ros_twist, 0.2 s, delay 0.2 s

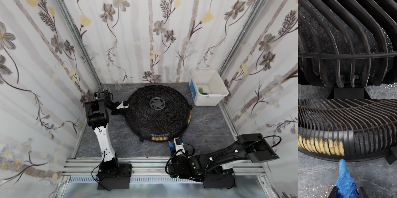R 104 -58 75, 78 26 -57, 22 -97 -13, 27. L 417 304 24, 3 -55 -84, -100 -4 -1, 27. Camera -127 88 870, 62 0 -78, -3 -100 -2

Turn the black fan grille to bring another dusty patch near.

right_twist: {linear: {x: 0.037, y: 0.015, z: -0.025}, angular: {x: 0.01, y: 0.00, z: -0.02}}
right_gripper: {position: 0.000}
left_twist: {linear: {x: 0.000, y: 0.000, z: 0.000}, angular: {x: 0.00, y: 0.00, z: 0.00}}
left_gripper: {position: 0.000}
